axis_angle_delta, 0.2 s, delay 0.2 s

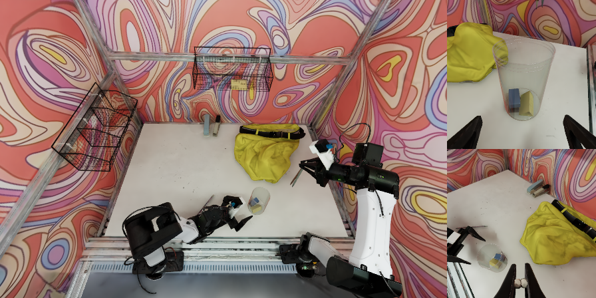R 240 -261 336, 61 61 -51, 70 -71 -1, 10. L 179 -59 89, 41 -87 -27, -90 -43 1, 91. Camera -97 57 899, 60 -5 -80, -6 -100 1

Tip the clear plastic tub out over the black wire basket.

right position: 0.0 0.0 0.0; rotation: 0.77 -0.27 0.57 0.1; gripper: 0.0
left position: 0.6 -1.4 2.8; rotation: -0.87 -0.50 0.04 6.7; gripper: 9.2
